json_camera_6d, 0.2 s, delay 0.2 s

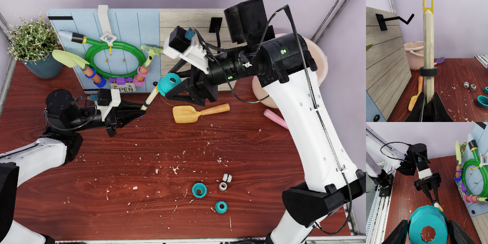R -20 -80 586, -86 20 46, 8 -84 53, 52. L -112 -32 723, 98 -16 15, 21 92 -34, 11. Camera 861, 5 -44 -90
{"right": {"position": [-0.020, -0.080, 0.586], "rotation": [-0.497, -0.496, -0.712, 0.083, -0.844, 0.530], "gripper": 0.052}, "left": {"position": [-0.112, -0.032, 0.723], "rotation": [0.082, -0.359, -0.930, 0.205, 0.919, -0.337], "gripper": 0.011}}

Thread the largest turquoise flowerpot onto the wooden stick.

{"right": {"position": [-0.034, -0.096, 0.591], "rotation": [-0.408, -0.537, -0.739, 0.210, -0.842, 0.496], "gripper": 0.011}, "left": {"position": [-0.113, -0.033, 0.724], "rotation": [0.082, -0.363, -0.928, 0.210, 0.917, -0.340], "gripper": 0.000}}
